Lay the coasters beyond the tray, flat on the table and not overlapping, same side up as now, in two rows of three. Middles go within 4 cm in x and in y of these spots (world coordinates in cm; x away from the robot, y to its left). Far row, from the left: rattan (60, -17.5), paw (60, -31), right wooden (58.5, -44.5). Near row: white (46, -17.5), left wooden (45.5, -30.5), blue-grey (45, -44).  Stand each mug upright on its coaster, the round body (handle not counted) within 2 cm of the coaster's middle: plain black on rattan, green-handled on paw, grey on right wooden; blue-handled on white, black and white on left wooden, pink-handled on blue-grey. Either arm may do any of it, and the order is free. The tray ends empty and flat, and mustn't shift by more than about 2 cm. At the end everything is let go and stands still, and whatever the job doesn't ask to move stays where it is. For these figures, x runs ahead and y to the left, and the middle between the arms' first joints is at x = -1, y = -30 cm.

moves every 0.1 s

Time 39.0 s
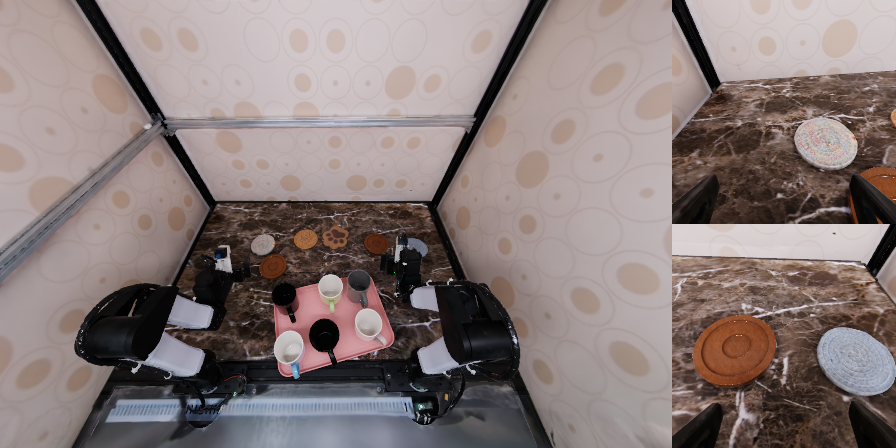C550 R561683365507549587600493496096 L405675356493523597599509505096

R500500500500500504500 L514503505494498494491
R500500500501500507500 L528506509489497489491
R499500500501500507500 L525502510491497490495
R500499500501501505500 L522501512489493493491
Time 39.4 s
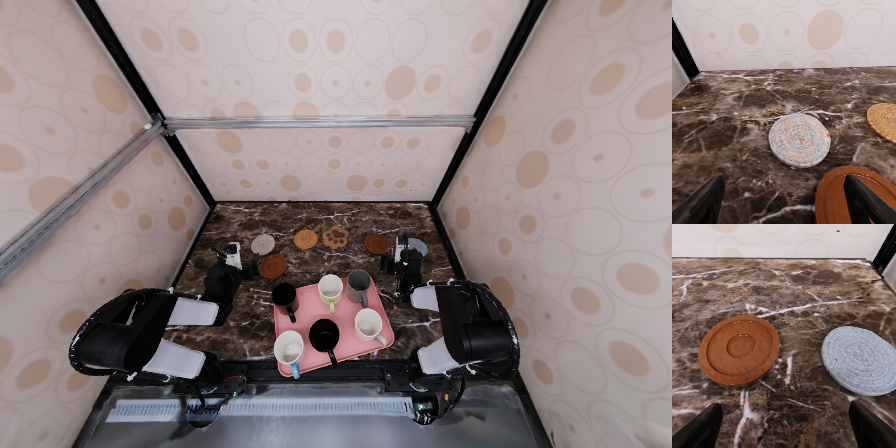C550 R560684365504549587600497497096 L414677358497531595600502502085

R501499500501501504500 L522508511485490495491
R501499500501501503500 L528507512484490497495
L531506511483490497500
R502499500 L527510509480488498500
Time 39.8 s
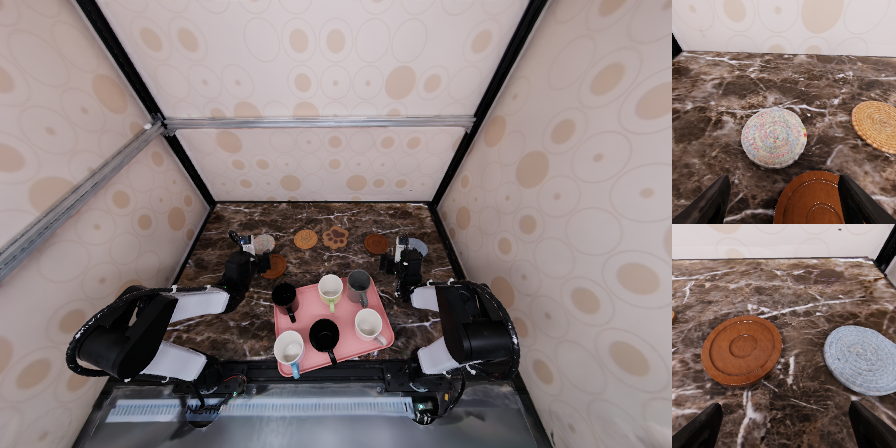C550 R560684365503549587600499497096 L426677363495543590600499507078

R502499500 L523513507480488499500
L524518505478488499500
L525520503477488499500
L522518502479490499500
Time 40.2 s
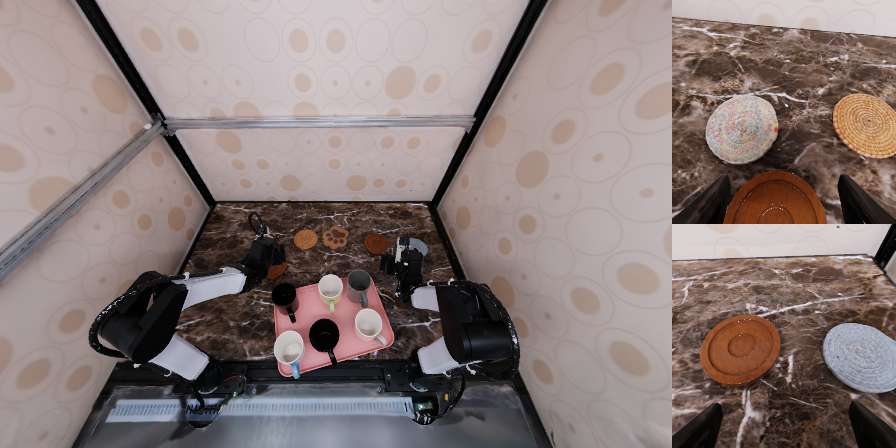C550 R560684364504550587600500496096 L436679367491557581599498513078

R500498501 L524515502479490499500
R501498501 L525515501478490499500
L525514501480490500500
R492500503496498500485 L527513500480491499500
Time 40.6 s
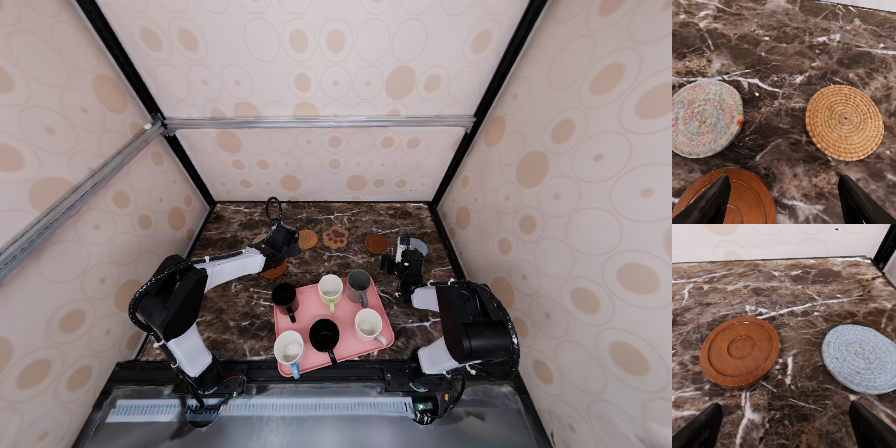C550 R560684365504549587600500496096 L448681372489571570598496519078

R483502506492495500485 L526515498478491499500
R479502508490494500492 L525514499479491499500
R470502510487491500500 L529514497478492498500
R466508509483490499500 L531515495476492498500
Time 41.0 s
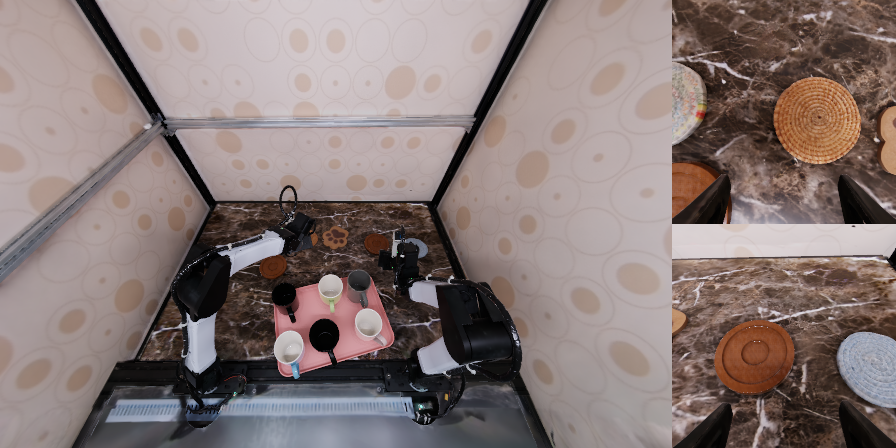C550 R555682368499554584600500501082 L461684378488582555596496527078

R468512506482490499500 L527514493478493498500
R465516504478488498500 L524517491475493497500
R462518502475487497500 L521519487472493497500
R459517502474485496500 L513524488476494498500
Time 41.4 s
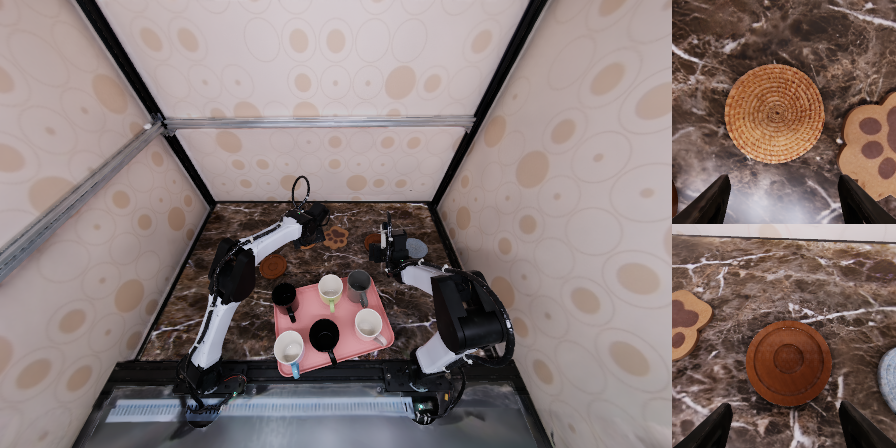C550 R546682373492564576600500510082 L471686382491590542594495533078

R462516499476486495500 L501527482480496500500
R469518493477487495500 L491528477483497502500
R481518488482491495500 L493517483489498502500
R484516488484492495500 L494513490493498501500
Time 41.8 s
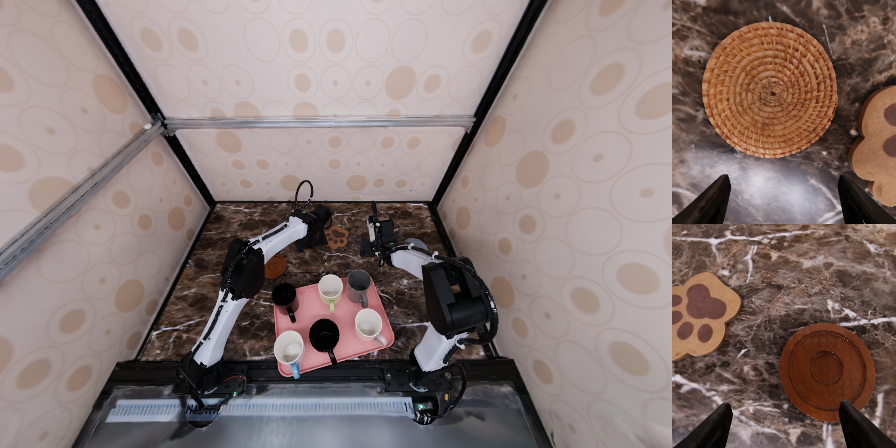C550 R536684377486575564598501521082 L474694379491595529594498535078

R485513489486492495500 L494511493495498501500
R483509494488492496500 L494512494496499502500
R483507495489493496500 L493514495496499502500
R486507493490493496500 L493516495496499502500
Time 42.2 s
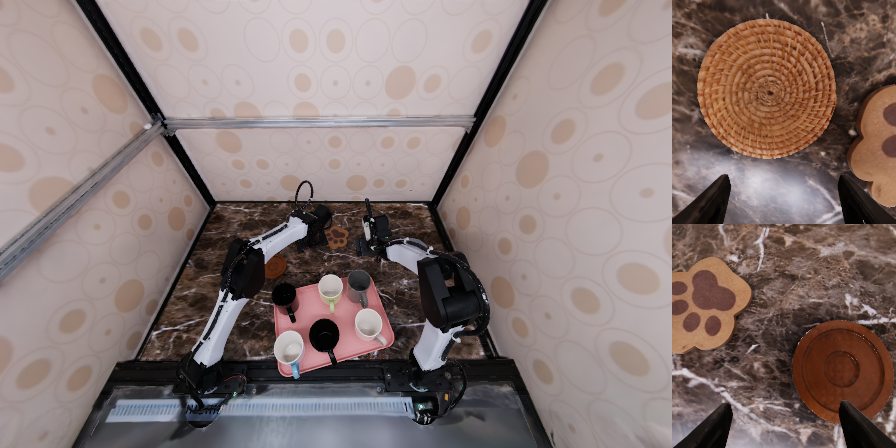C550 R532685377485581557597500525082 L474694379492595529594497535078

R487507493490493496500 L492517494495499502500
R487507492490494497500 L492518494495499502500
R487507493491494497500 L491518494495499503500
R489506492492494497500 L491516494495499503500
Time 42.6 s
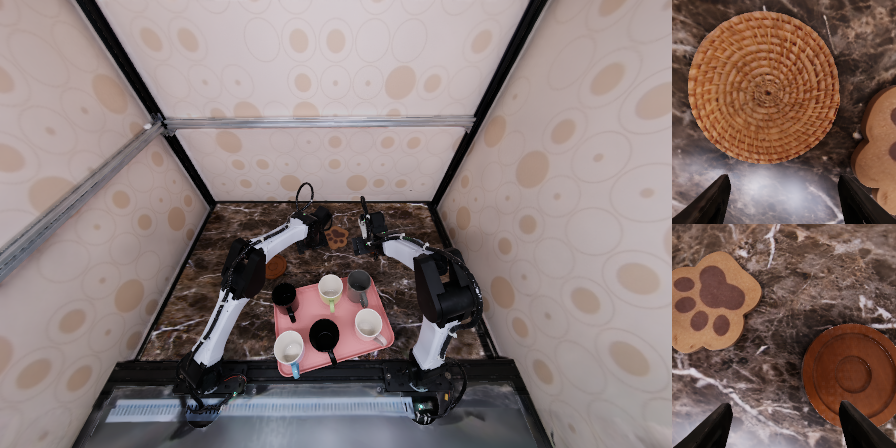C550 R529686377484584552596500528082 L474697379493595529594497535078

R492506491493495497500 L491513494496498503500
R494505492494496497500 L491511494496498503500
R495505493495496498500 L491510494496498503500
R495504493495496498500 L491509494496499503500
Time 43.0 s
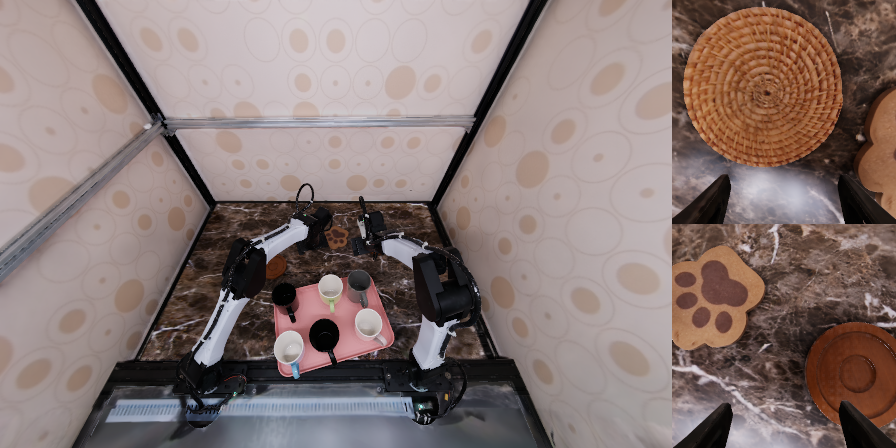C550 R529686377484585551596500529082 L474697379493596529594497535078

R495504493496496498500 L491509494496499503500
R495503494496497498500 L491508494496499502500
R497503495497498499500 L492507495496499502500
R499502498 L495504496497499502500
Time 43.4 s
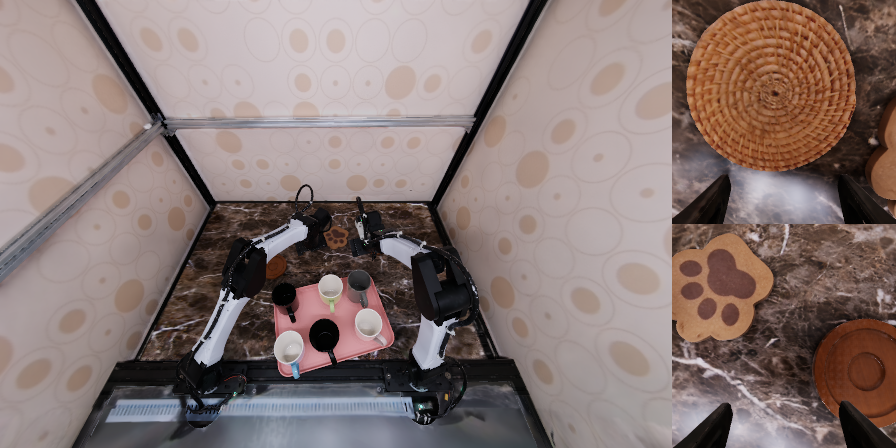C550 R527687375484587547595500532082 L473699379492596527593498536078

L496503496
L497503497
L498502498
L498502499
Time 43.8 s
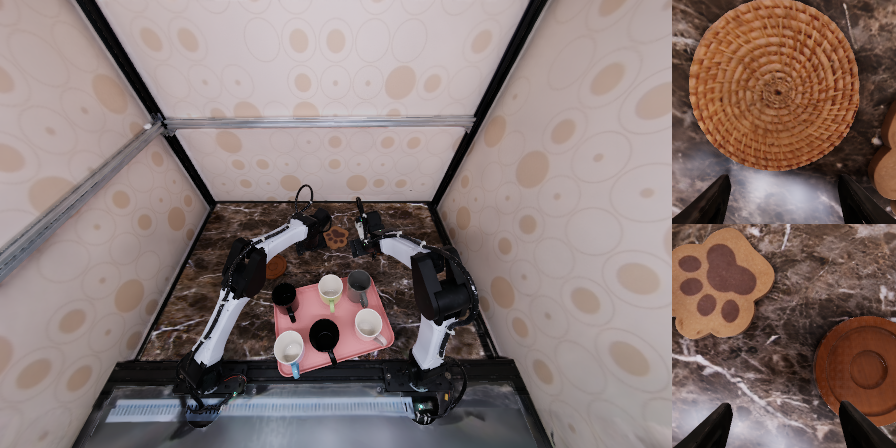C550 R527687375484587546595500533082 L473699379491596527593499536078

L499502499
L499502499
hold
hold
L498500503
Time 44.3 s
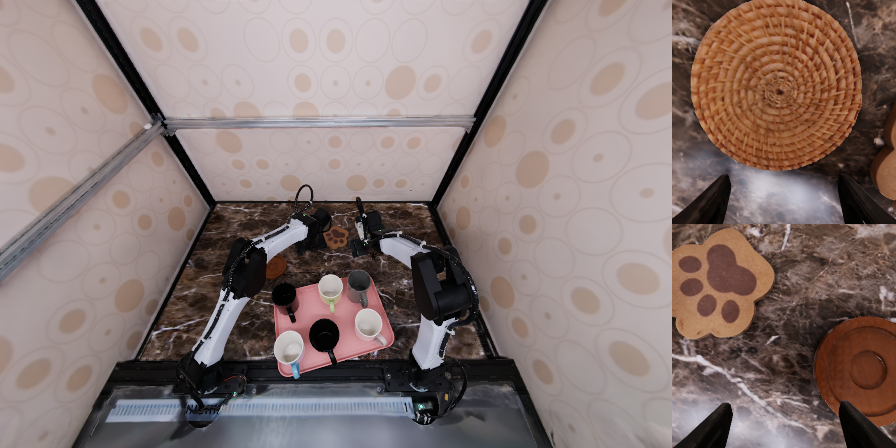C550 R527687375484587546595500533081 L472699378491596526593499536078

L496499506
L492499512501500500500
L487499517502500501500
L482499523504501501500
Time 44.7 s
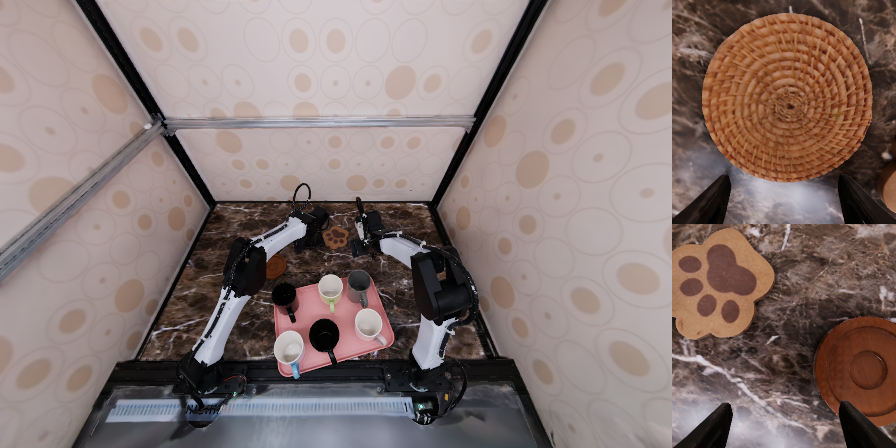C550 R527687375484587546595500533081 L470699381490596525592500538078

L480498527505503502500
L478498530507504503500
L478498534508504503500
R500500500 L500500500500500500500
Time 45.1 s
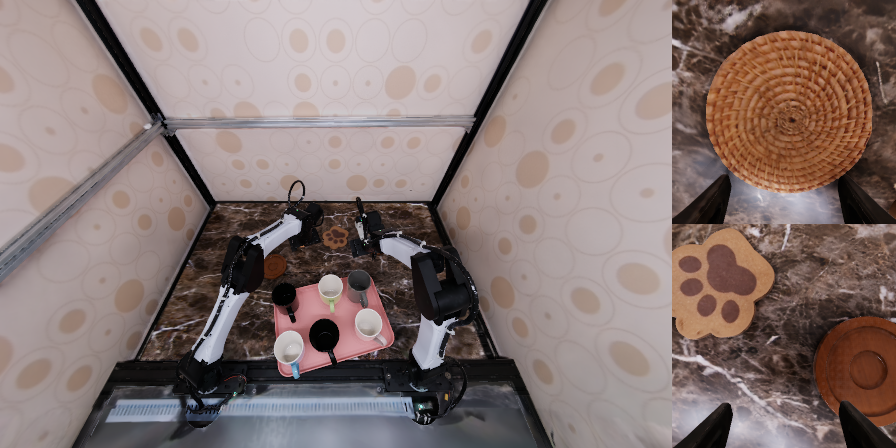C550 R527687375484587546595500533081 L465699385489596525592500539078

L500500500
L503500495
L503500497
L505500497
L505500497
L504499497
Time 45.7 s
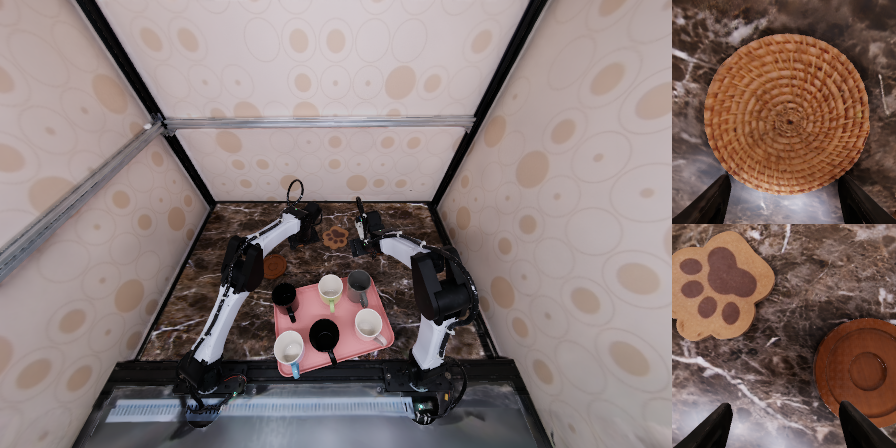C550 R527687375484587547595500533081 L464699386489596526592500539078

L504498498501501499500
L500498506502502500500
L494498513504503500500
L488497522506504502500
L482497531508506503500
L477497540511505503500
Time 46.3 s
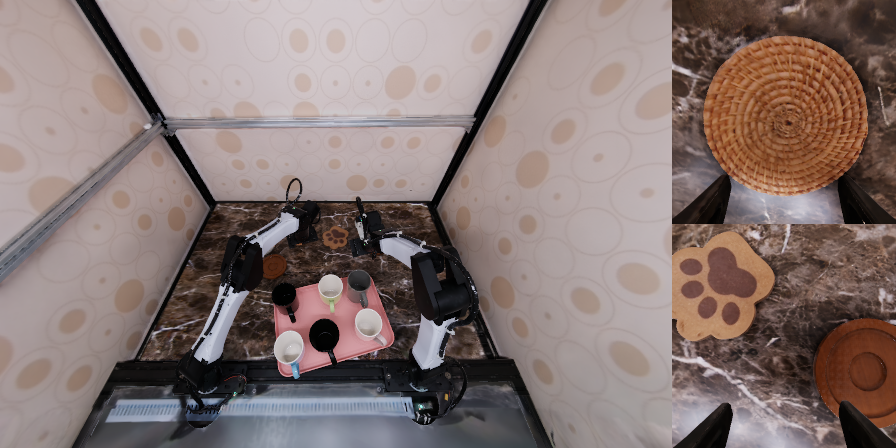C550 R527687375484587547595500533081 L463699387489596526593500537078

L475497545513505504500
L476497546514504505500
L478497546514504505500
L482497540513504504500
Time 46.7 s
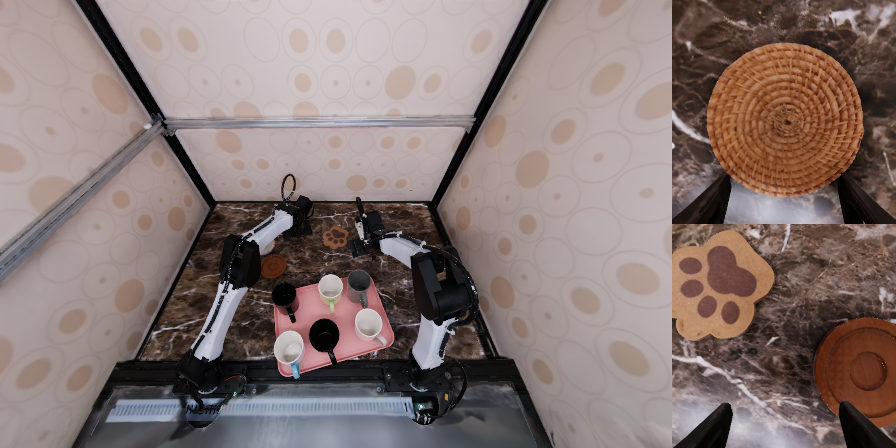C550 R527687375484587547595500533081 L455699399487593535594500535078

L484497535512503504500
L489482524512502503500
L494467516512502503500
L497461511512502503500
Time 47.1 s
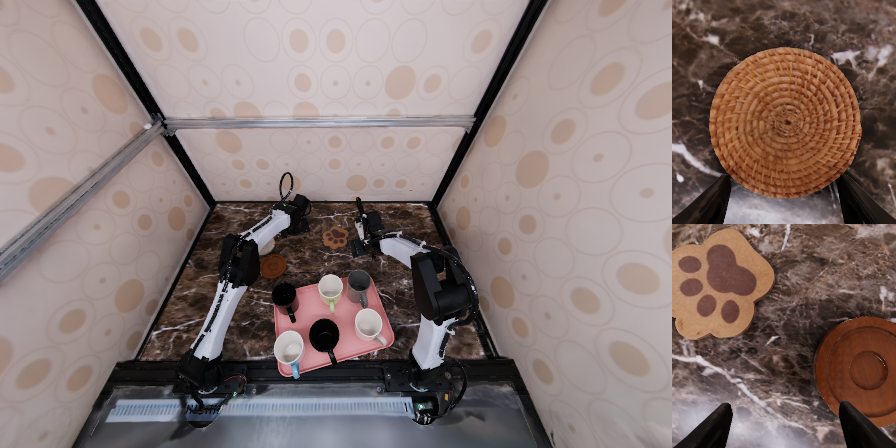C550 R527687375484587547595500533081 L452699403485590540594500534078

L498447507512503503500
L499432504513505503500
L501430506514505502500
L496437495510511500500
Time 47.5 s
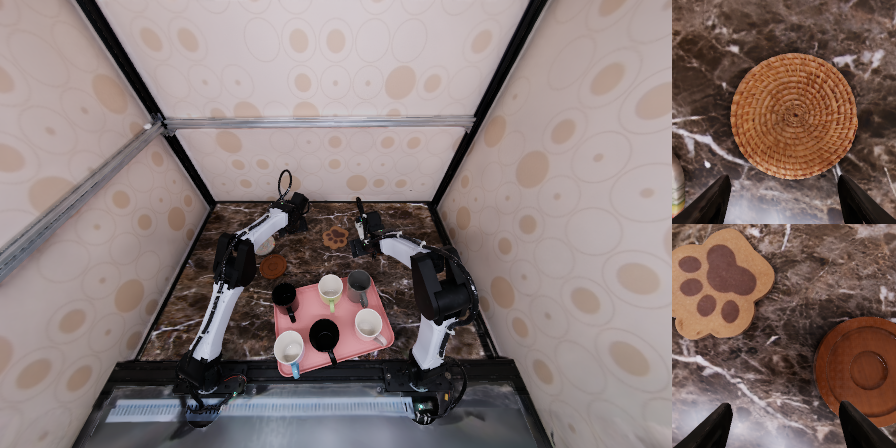C550 R527687375484587547595500533081 L450693401484590541595502532078

L490451483506517499500
L494462486505516498500
L495463489506517496500
L496464490507518494500
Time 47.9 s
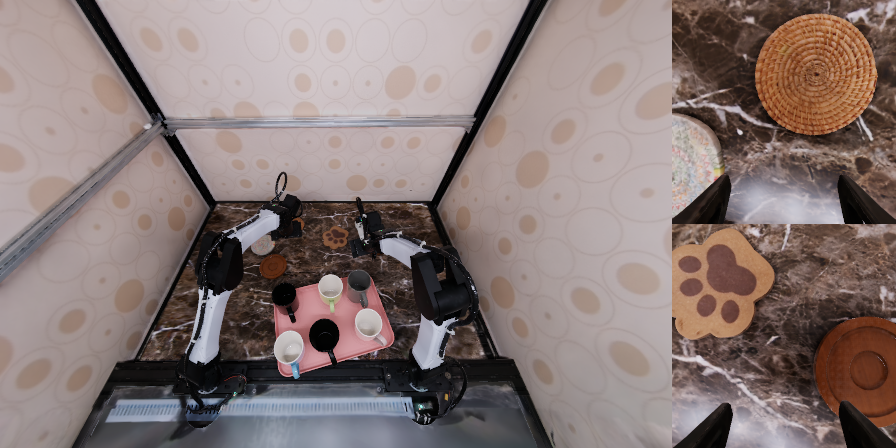C550 R527687375484587547595500533081 L446691390488593536598506519078

L495465484505518495500
L494463483505520494500
L495463483506521494500
L495467483506520495500
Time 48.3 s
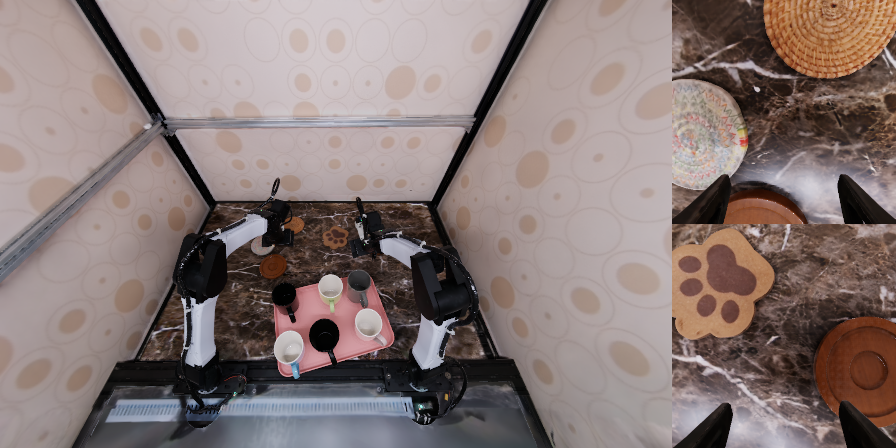C550 R527687375484587547595500533081 L441690378495596529600504504078

L495469481505520496500
L495471479504522496500
L495473482504520496500
L493473479503521497500
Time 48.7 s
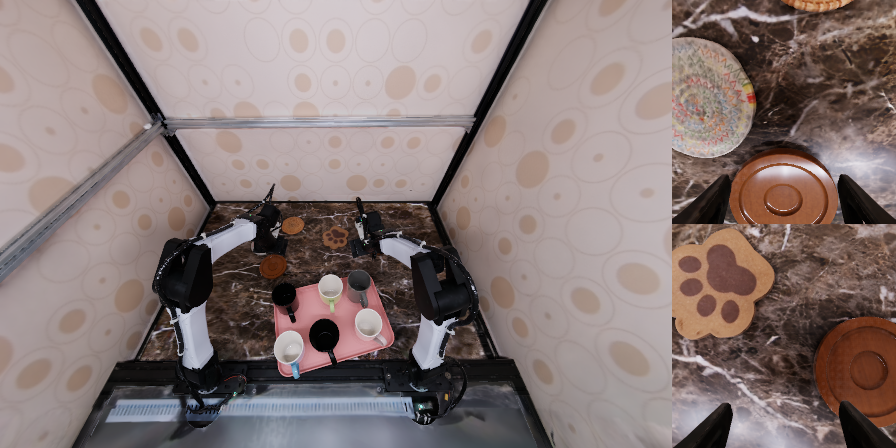C550 R527687375484587547595500533081 L437689369501597523599502488078

L491475476502521498500
L492477475502520498500
R493498502496497498500 L491479473502521499500
R485497504493495497500 L490481471501522499500
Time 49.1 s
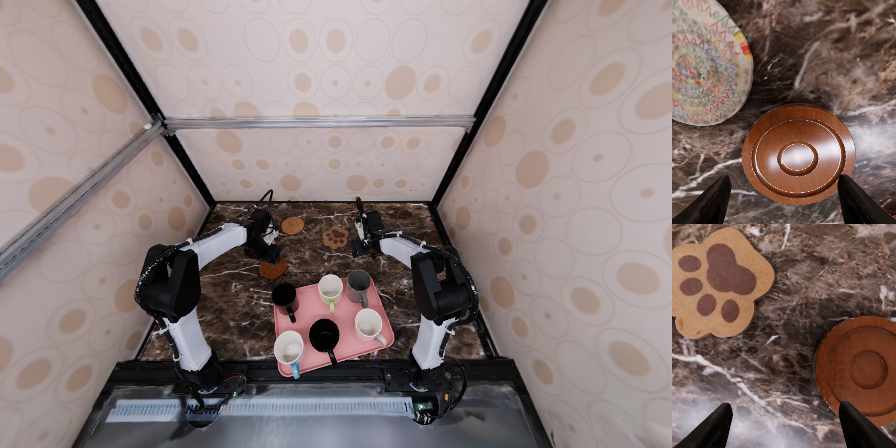C550 R527687375484587546594500533081 L433688358504599515596501472078

R482496505491494496500 L490482473502520499500
R472504504487490495500 L489484471501521500500
R468513499482488492500 L488486470500522500500
R472516496482489493500 L491487475501520500500
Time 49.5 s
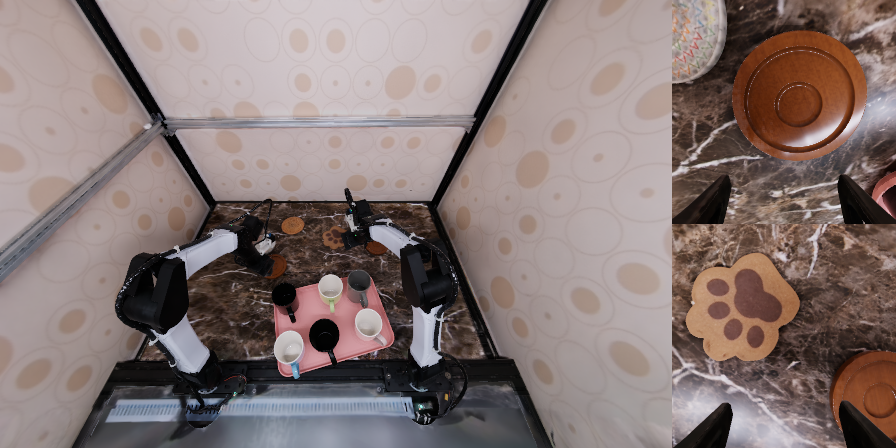C550 R519684381484590540592499539081 L429688348504600508591500458078

R471520493480488491500 L495494484502517500500
R474521491479488490500 L499499492503515500500
R480518492483490491500 L501498498504512499500
R490524486486492493500 L503503505505509499500
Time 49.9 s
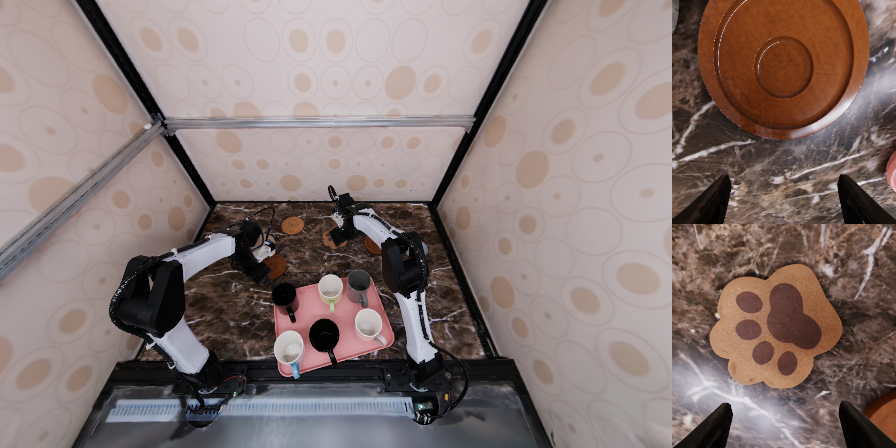C550 R508688384486595526587499549081 L426690341503600501585498447078

R500526482488495494500 L504508509506506498500
R501525488491497495500 L504513510507504498500
R499522493493497497500 L504512510506504498500
R498520495495497497500 L505509511507503498500
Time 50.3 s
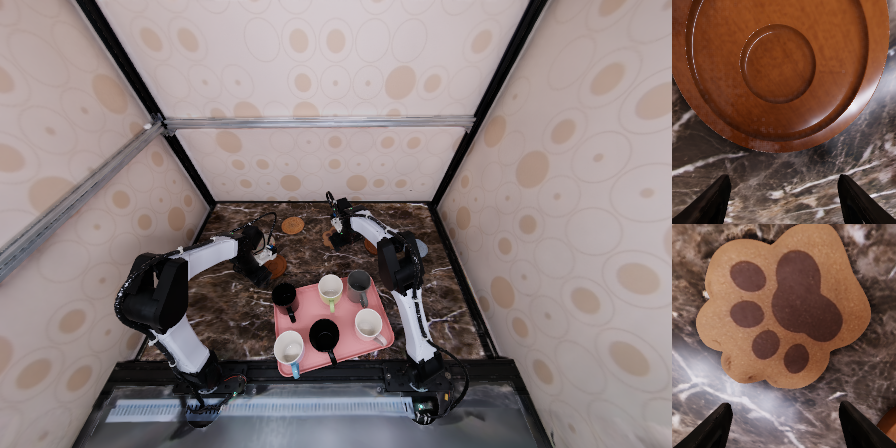C550 R509694382489597520586500551081 L426696341503600500584498445078

R498516496496498498500 L505505513508503498500
R497515497497498499500 L505505512507503498500
R497516498497498499500 L505504511507503498500
R497518498497498499500 L505504511507503498500
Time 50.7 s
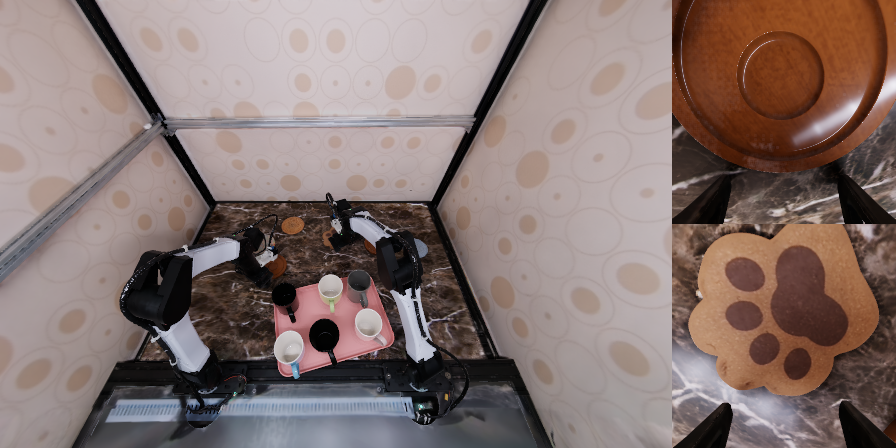C550 R509696382489598519586499551081 L426699342503600501584498445078

R497520497497498499500 L505504510507503498500
R498518496497498499500 L505503510506503498500
R498515495497498499500 L505502510506503498500
R499514494496498498500 L505502510506503498500
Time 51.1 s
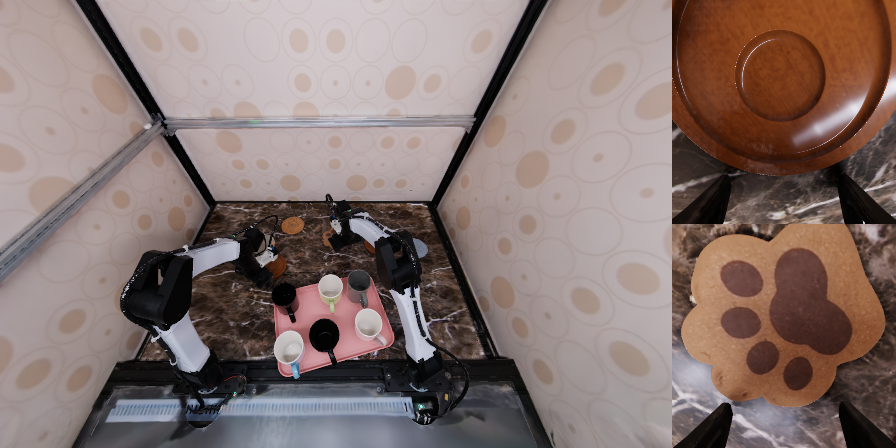C550 R508697383489597520586499551081 L426699342503600501584498445078

R499513494496498498500 L505502510507503498500
R499513493496498498500 L505502510507503498500
R499510494496498498500 L505502510506503498500
R499507495497499499500 L505502510506503498500
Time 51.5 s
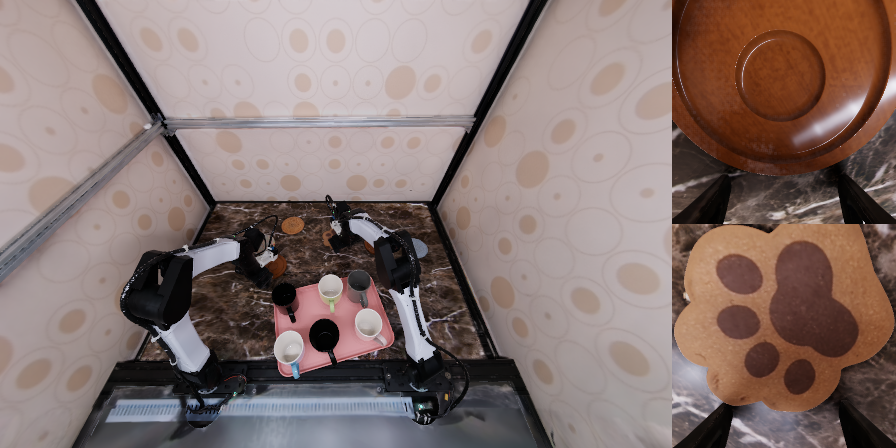C550 R508699382489598519586499552081 L426699342503600501584498445078

R499507495497499499500 L505502510506503498500
R499507494497499499500 L505502510507503498500
R499507495497499499500 L505502510507503498500
R498502497 L505502510506503498500
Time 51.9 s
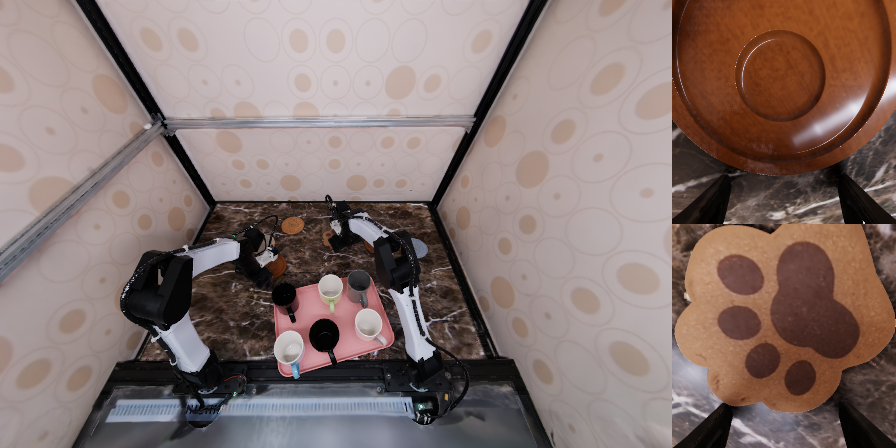C550 R508699383489598519585499552081 L426699342503600501584498445078

R497498500499500500500 L505503510506503498500
R494498508501499501500 L505502510506503498500
R492498516504498502500 L505502510506503498500
R487497525506494504500 L505502510507503498500
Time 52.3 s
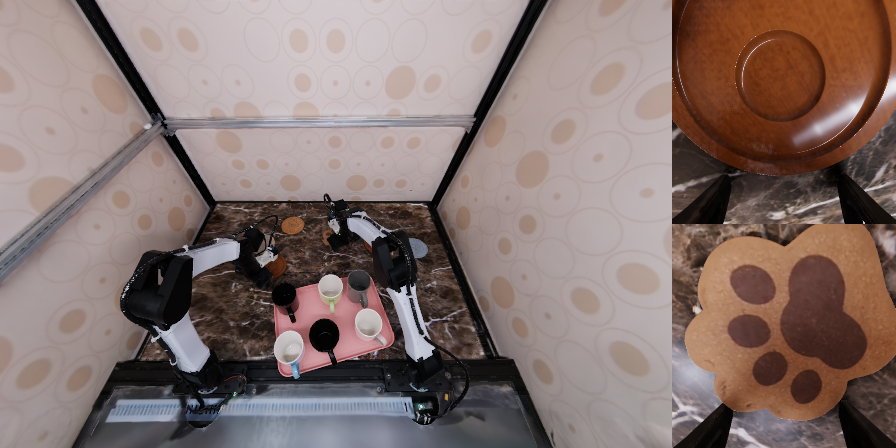C550 R506699384488598518585500553081 L426699342503600501584498445078

R483497531509491505500 L505503510507503498500
R479496534511490507500 L505502510506503498500
R476496535512490508500 L505503510506503498500
R474496535512491508500 L505502510507503498500
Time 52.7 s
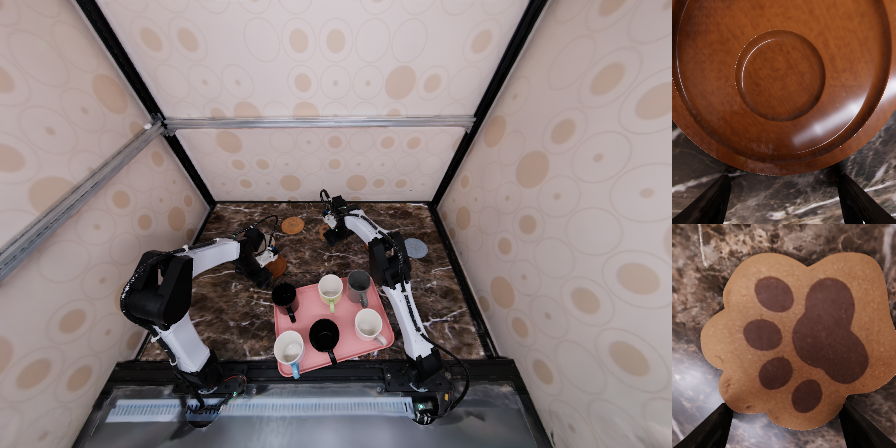C550 R501699392481595524579500561081 L426699342503600501584498445078

R471496536513492509500 L505502510506503498500
R470496534513495509500 L507495512507503498500
R470496531512496510500 L509488514507503498500
R473496526511498509500 L514488521508504497500
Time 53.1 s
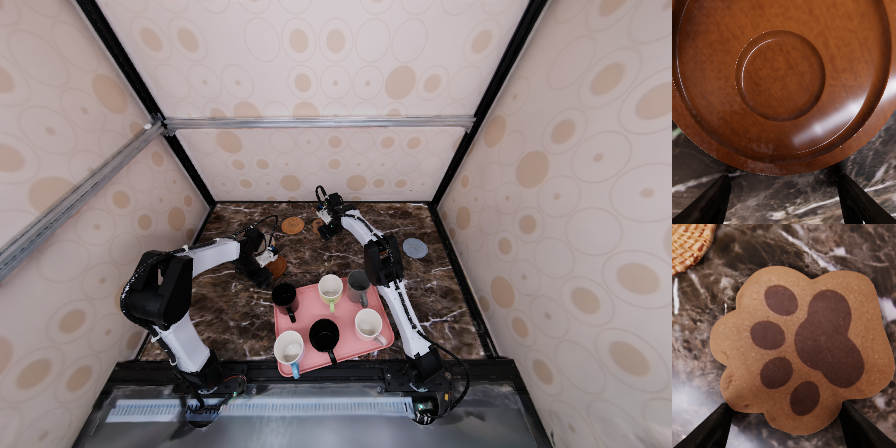C550 R492698402472590533575500566081 L426699342503600501584498445078

R477497522509500508500 L518488527509504496500
R487482514508501507500 L526489532510509495500
R494467508508501507500 L532489533511513494500
R499460504508501506500 L532489532511514494500
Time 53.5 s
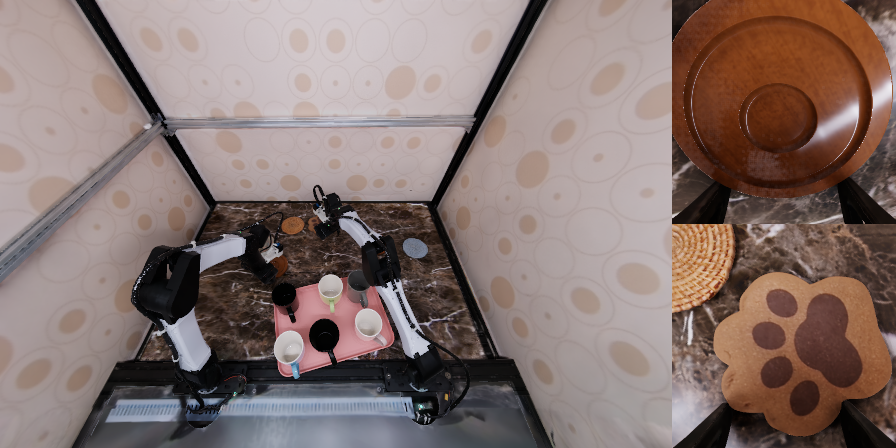C550 R487698405466586537574500567081 L431699347504600504581499441078

R506447501508501506500 L536488534511517493500
R510433501509501506500 L539488536511519492500
R511425503510501507500 L540488536511519492500
R508428509511501507500 L531489527510515493500
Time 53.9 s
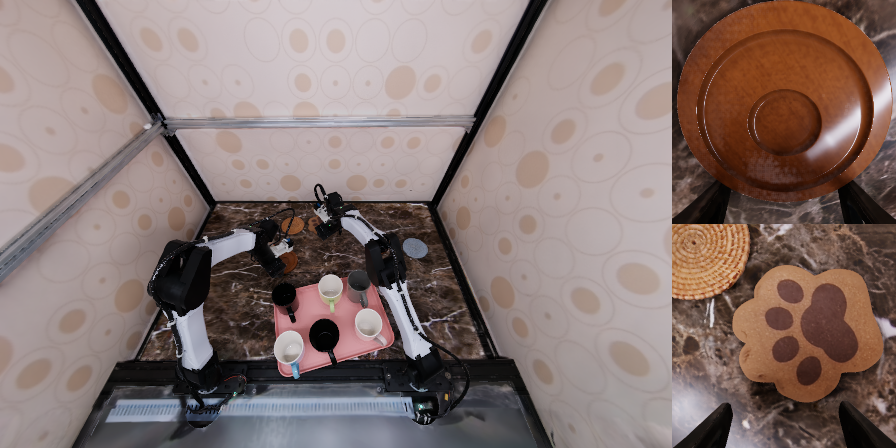C550 R488692402465586537573501568081 L439699355508599507572499431078

R517441505509501505500 L534488526509515493500
R529457500505501503500 L540488530509517492500
R532466498504501502500 L541488531509517492500
R534463500505501502500 L544489529509518492500
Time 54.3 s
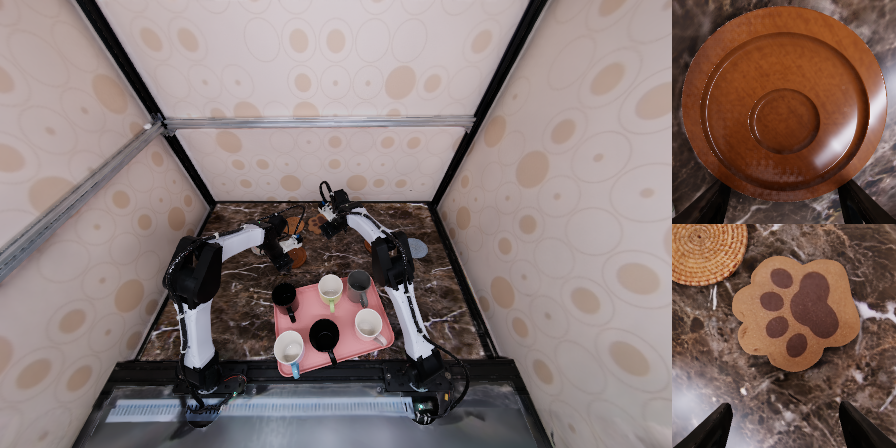C550 R494689399465587535573502568081 L446699361512599509565499424078

R533460499505500502500 L545489527507519492500
R527458500506500502500 L542488525507517492500
R530459499506500501500 L545488525507518492500
R533463496505499501500 L546489522506518492500
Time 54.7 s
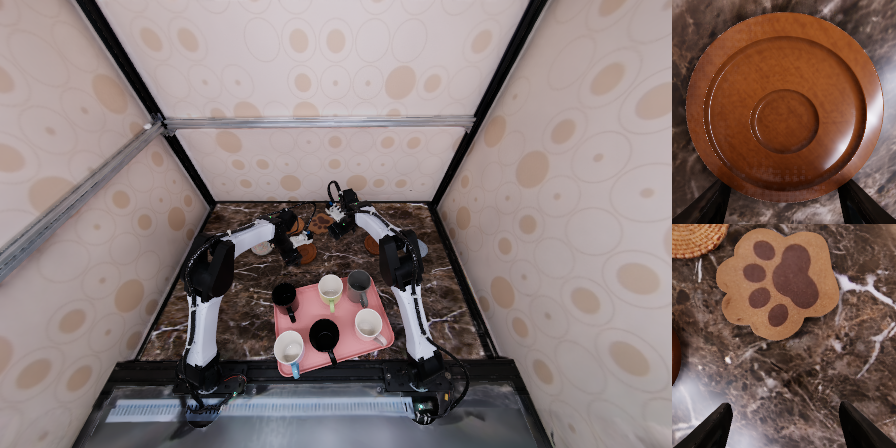C550 R503688396467589533573501569081 L457699369517598509553499415078

R530466495504499501500 L541489521505516493500
R534467494504500500500 L541489518505515493500
R537468492503499499500 L540489516504515494500
R541469488502499498500 L538489515504513494500
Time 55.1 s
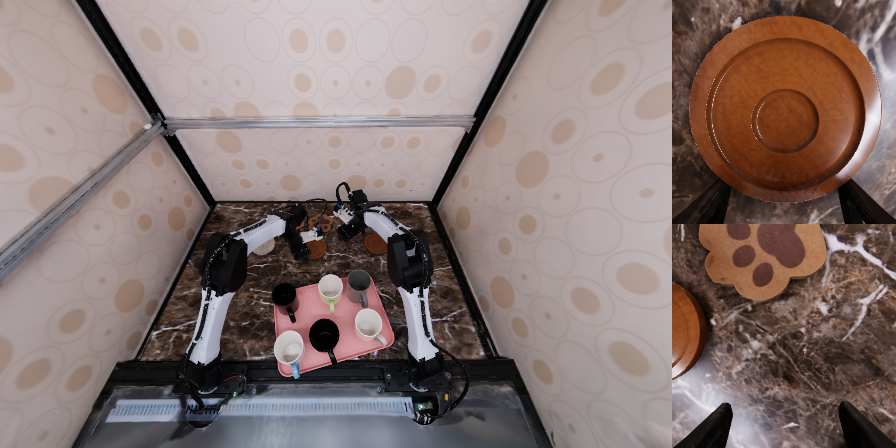C550 R511688393470591529572502569081 L466699375520598509544499410078

R544469489502499498500 L535489512504512494500
R542471489502499498500 L523474504503509495500
R538473489501498498500 L514459501503507495500
R532474490 L509451500504506495500
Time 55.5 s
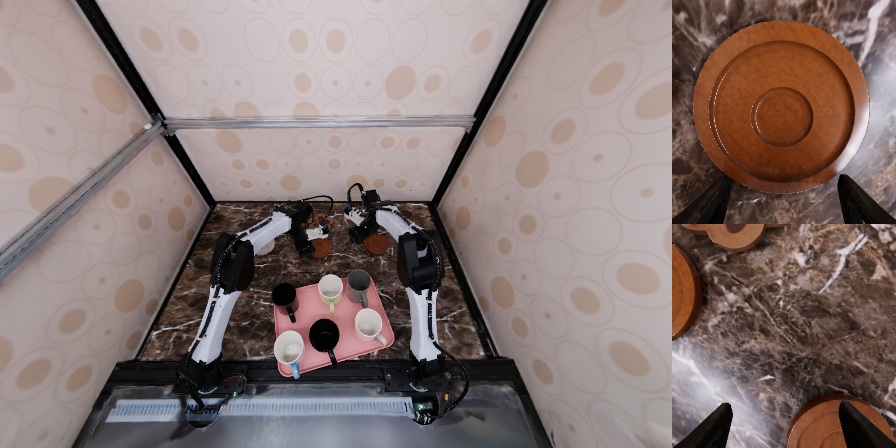C550 R524687389474593525571501570081 L471697377521597507539498408078

R532475489501498498500 L500445502505506495500
R534475488501499498500 L491441502505506494500
R530474491 L492442503506506494500
R530475491502499498500 L480448507508505494500
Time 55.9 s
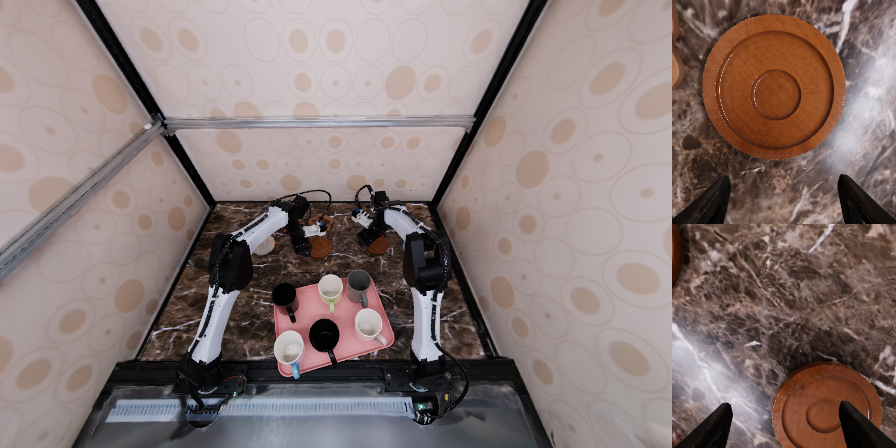C550 R533688385476595520570502572081 L468690375521598502536494407078

R529475491502499498500 L471455510509506494500
R530477491502499498500 L464462510509506494500
R526477492503500498500 L472469508508506495500
R527477492503500498500 L473473507508507495500
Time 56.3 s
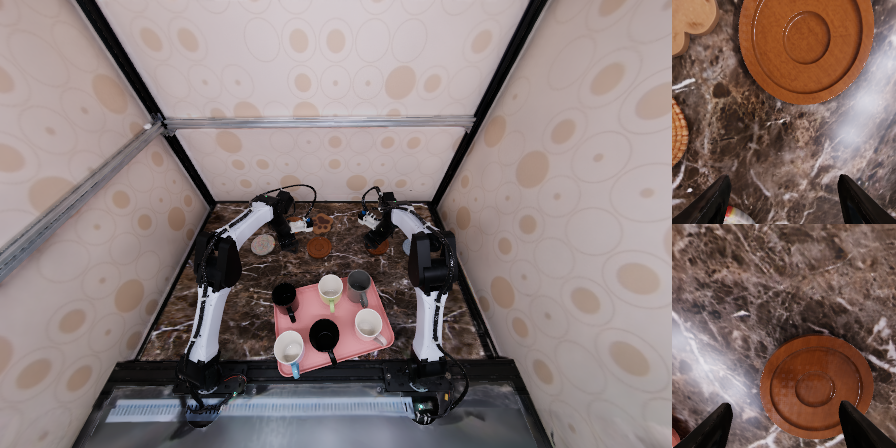C550 R540688382478596517569503573081 L454687377521598502536494407078

R527477492503500498500 L474474507509508495500
R531478491503500497500 L469473506509508495500
R527479492503501497500 L476470509510507495500
R528479492503500497500 L473470511511507495500
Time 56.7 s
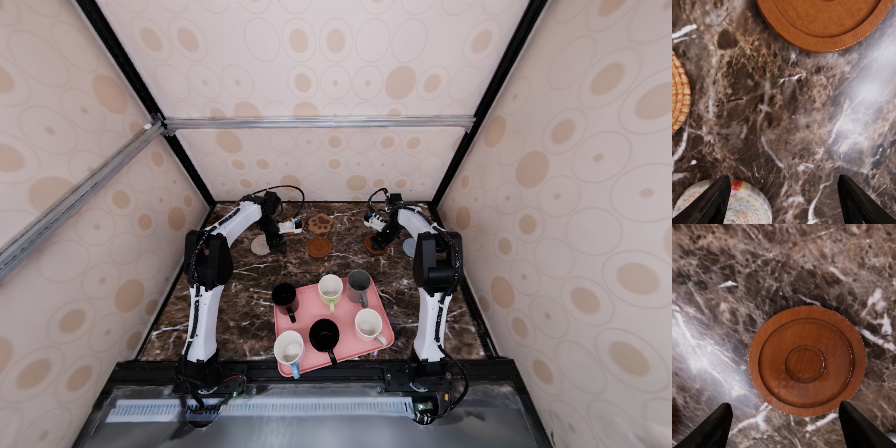C550 R546688380479597515568503573081 L444689376521598500534493406078

R528480491503500497500 L472472510510508496500
R532481490502500496500 L467474508510508496500
R528480491502501496500 L473474508510507496500
R522482494503500497500 L472474508509506496500
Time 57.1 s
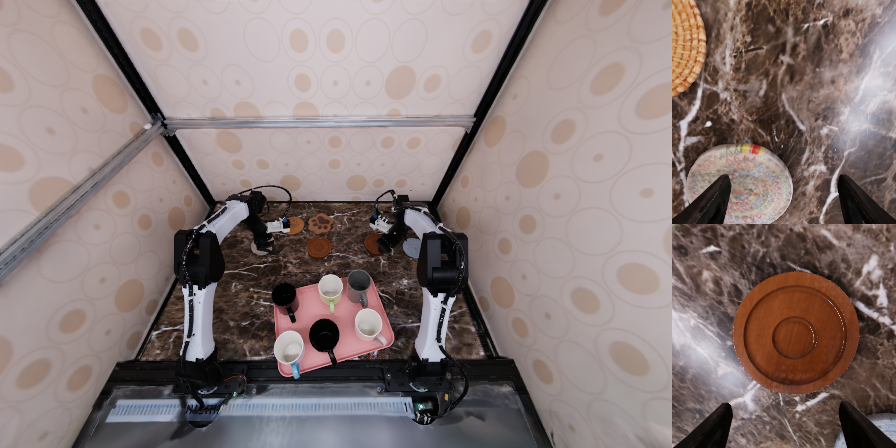C550 R553689378482598512567503574081 L431689378521598500532493406078

R517485495503500497500 L472474509510507496500
R516487495503500497500 L468474509509507497500
R516486497503501497500 L473474509509507497500
R516488498504502498500 L472475510509507497500
